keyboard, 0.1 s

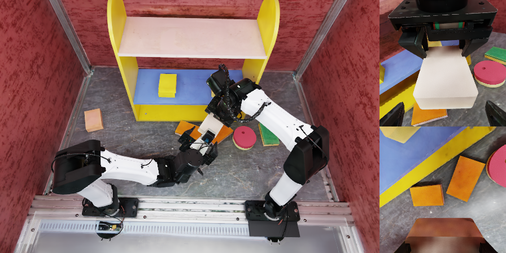R 121 728 494, -12 95 30, 83 26 -50, 57. L 67 730 407, 44 22 87, 82 30 -49, 91. Camera 923, 2 85 53, 100 -2 0

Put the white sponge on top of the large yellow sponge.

R> x10 L> d2 w3
